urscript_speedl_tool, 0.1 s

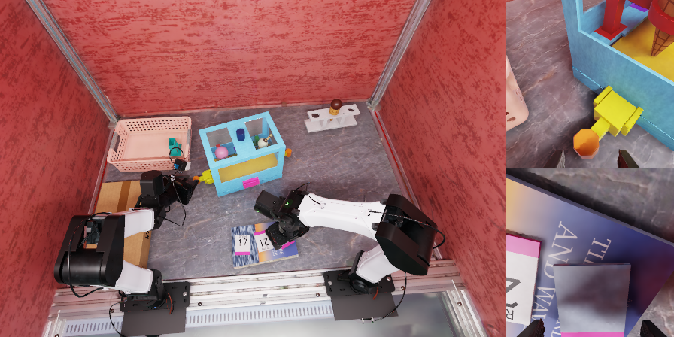R 83 845 265, -2 100 1, 86 1 50, 63. L -236 821 462, 41 51 75, 87 1 -49, 34. Camera 887, -2 85 53, 100 2 0

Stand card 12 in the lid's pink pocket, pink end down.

speedl(in_tool([-0.002, -0.003, 0.020, 0.00, 0.00, 0.00]), a=5) # right
rq_move(71) # right
speedl(in_tool([0.000, 0.000, 0.000, 0.00, 0.00, 0.00]), a=5) # left
rq_move(154) # left
